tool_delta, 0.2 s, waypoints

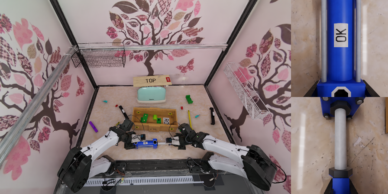R 182 857 278, -53 84 13, -2 -16 99, 18. L -79 843 273, 43 90 2, 4 0 -100, 54. Camera 888, -1 77 64, 100 1 0

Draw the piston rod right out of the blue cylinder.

R486497493511497506486 L498502499499499500488
